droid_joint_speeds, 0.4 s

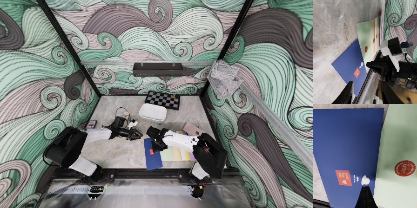R joints 52 94 52 -43 -5 41, 161 -72 36, 0 12 -99, 21 -97 -12, 0. L joints -20 95 36 2 61 -36, 235 57 86, -6 -92 -40, -6 -39 92, 44. Camera -59 -63 801, 65 0 -76, 0 -100 0

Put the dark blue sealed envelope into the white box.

[0.01, 0.00, 0.00, 0.00, 0.00, -0.01, 1.00, -0.05, 0.25, -0.30, 0.41, -0.10, -0.14, 0.52]
